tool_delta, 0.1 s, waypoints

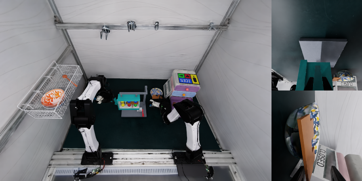R 236 798 588, 0 18 98, 1 -98 18, 41. L -167 721 487, 42 91 -1, -1 2 100, 10. Camera 865, 1 76 64, 100 -1 0

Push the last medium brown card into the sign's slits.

R496490504502499498459 L500499500500500500490
